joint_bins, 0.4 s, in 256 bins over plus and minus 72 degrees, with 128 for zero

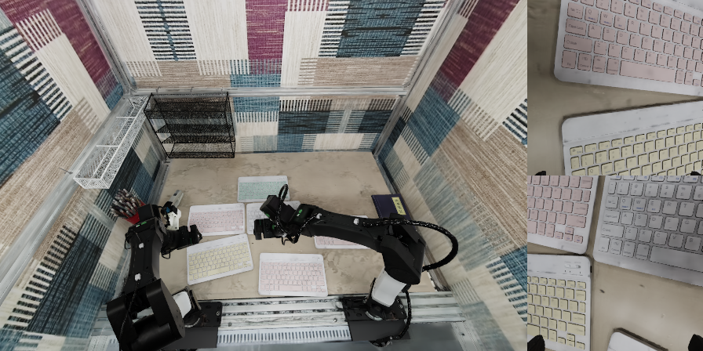R joints 56 100 72 -33 2 46, 248 42 109, 29 37 -88, 20 -92 -33, 93. L joints 24 66 44 -55 23 11, 221 333 104, 32 -27 -91, 14 -93 33, 93. Camera -114 66 884, 63 -2 -78, -3 -100 0

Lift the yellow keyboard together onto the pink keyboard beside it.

133 154 154 120 109 132 255 137 136 122 121 127 140 255
